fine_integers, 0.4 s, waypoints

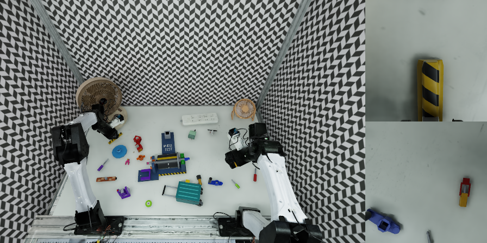R 250 -288 184, 38 19 -91, 42 -91 -1, 92. L 470 366 26, 20 -15 -97, -63 -78 -1, 28. Camera -114 -60 871, 64 1 -77, 1 -100 -1
25018,-28839,18423,-29012,-6434,-6430,9187,47010,36650,2552,28670,-10101,3769,2762

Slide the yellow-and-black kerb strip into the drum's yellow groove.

25036,-28833,18443,-29010,-6433,-6436,9244,46920,36615,2429,28661,-10097,3735,2314
